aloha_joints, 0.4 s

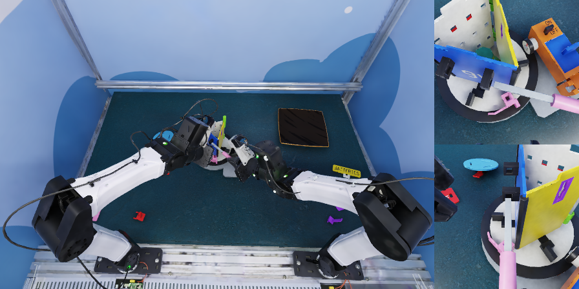R joints 43 87 39 19 -7 -3, 310 -11 132, 58 65 -49, 74 -67 -2, 12. L joints -38 83 60 -26 -6 -8, 322 77 167, 57 -32 -76, -47 -88 2, 28. Camera -123 27 847, 57 2 -82, 2 -100 0
[-0.662, 1.457, 1.045, -0.455, -0.098, -0.137, 0.30, 0.744, 1.521, 0.677, 0.330, -0.118, -0.052, 0.12]

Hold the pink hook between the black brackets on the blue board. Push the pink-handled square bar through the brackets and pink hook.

[-0.662, 1.457, 1.045, -0.455, -0.098, -0.137, 0.30, 0.736, 1.484, 0.638, 0.331, -0.126, -0.042, 0.00]
